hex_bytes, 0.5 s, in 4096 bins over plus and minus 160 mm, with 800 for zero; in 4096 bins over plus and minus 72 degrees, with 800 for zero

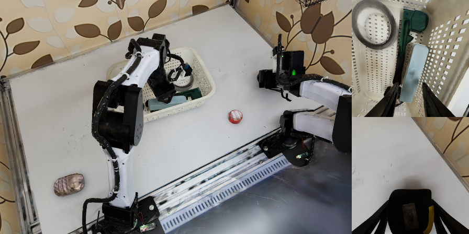R 365 767 637, -6 71 70, 100 0 9, 75. L -43 720 514, 15 99 8, 47 0 -88, 44. Camera 811, 0 86 51, 100 0 0

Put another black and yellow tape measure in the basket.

B2E24A5C88AE84D7CB60E6958355DE8A67BD3CE746
